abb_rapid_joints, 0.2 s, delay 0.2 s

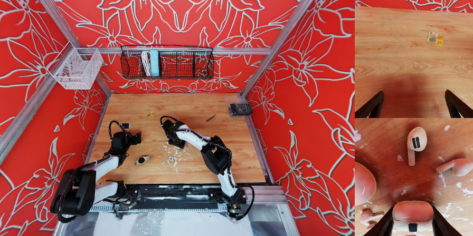R joints 46 126 96 -61 1 64, 286 -11 14, -1 -2 -100, -32 -95 2, 54. L joints -1 78 19 25 -1 -5, 340 291 56, 83 -3 -55, 1 -100 7, 95. Camera -3 -15 850, 51 1 -86, 4 -100 1
T_ROB_R: MoveAbsJ [45.9,126.2,96.3,-60.8,0.9,64.4], vmax, fine, tool0;
T_ROB_R: g_MoveTo 53.8;
T_ROB_L: MoveAbsJ [-1.3,77.9,18.6,25.2,-0.5,-4.5], vmax, fine, tool0;
T_ROB_L: g_MoveTo 94.6;

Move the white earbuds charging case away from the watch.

T_ROB_R: MoveAbsJ [40.2,124.6,104.7,-70.5,1.0,58.5], vmax, fine, tool0;
T_ROB_R: g_MoveTo 13.6;
